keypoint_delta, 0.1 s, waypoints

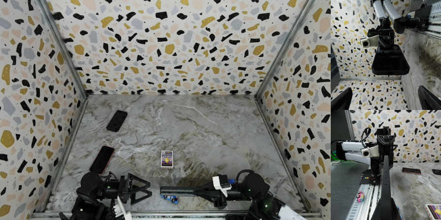R 121 676 205, -100 2 1, 1 0 100, 9. L -55 670 208, 100 0 1, 0 100 -1, 91. Camera 889, 1 76 65, 100 -1 0

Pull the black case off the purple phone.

R501504499500499505499499488 L500501500501502500499493499
